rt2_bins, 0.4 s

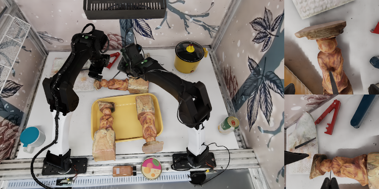R 440 20 191, 61 39 -69, -14 -81 -58, 1. L 444 137 147, 12 -5 -99, 94 -30 13, 90. Camera -129 -45 883, 50 -3 -86, -4 -100 1

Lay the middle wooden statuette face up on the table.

0 128 129 127 127 130 129 255 128 128 128 127 128 133 3
